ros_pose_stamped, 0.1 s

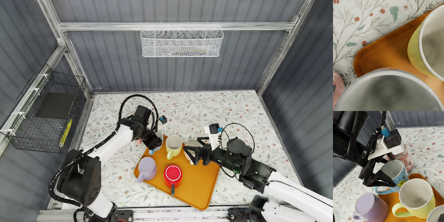R 225 -51 242, 60 75 -27, 62 -65 -44, 97. L 330 114 114, 28 -39 -88, -82 -58 -1, 80. Camera -118 60 882, 63 -1 -78, -2 -100 -1
right_pose: {position: {x: 0.2249, y: -0.0509, z: 0.2424}, orientation: {x: -0.780, y: -0.166, z: -0.467, w: 0.383}}
right_gripper: {position: 0.0967}
left_pose: {position: {x: 0.3299, y: 0.1144, z: 0.1141}, orientation: {x: 0.860, y: -0.447, z: 0.220, w: 0.109}}
left_gripper: {position: 0.0803}

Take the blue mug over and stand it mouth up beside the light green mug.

right_pose: {position: {x: 0.2248, y: -0.0510, z: 0.2421}, orientation: {x: -0.780, y: -0.166, z: -0.467, w: 0.383}}
right_gripper: {position: 0.0973}
left_pose: {position: {x: 0.3346, y: 0.1123, z: 0.1015}, orientation: {x: 0.859, y: -0.448, z: 0.224, w: 0.108}}
left_gripper: {position: 0.0393}
